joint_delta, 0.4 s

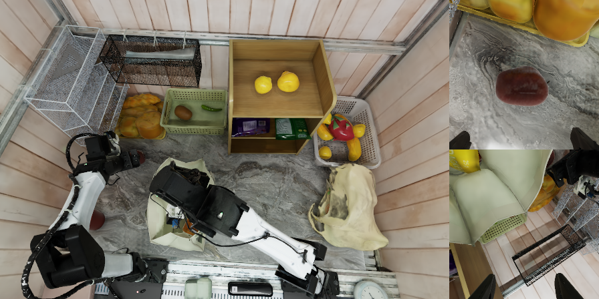R joints 67 121 146 -70 24 -114, 270 134 349, 63 42 -66, -2 85 52, 55. L joints 17 92 64 -33 4 -3, 382 406 123, 49 7 -87, 29 -95 9, 92. Camera 73 -2 930, 42 3 -91, 6 -100 0

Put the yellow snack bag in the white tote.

R500510510492499501501 L500500500500500500501
